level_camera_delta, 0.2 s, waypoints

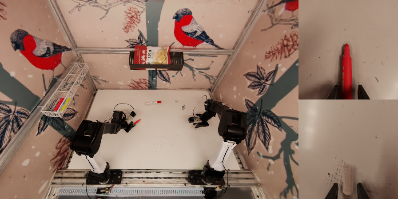R 368 850 441, -33 94 -7, -19 1 98, 27. L -120 852 453, 53 72 45, 66 -2 -75, 26. Camera 874, 1 77 64, 100 -1 0

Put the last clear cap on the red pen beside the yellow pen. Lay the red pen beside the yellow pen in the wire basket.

R499511496496500501501 L498508497497500501501
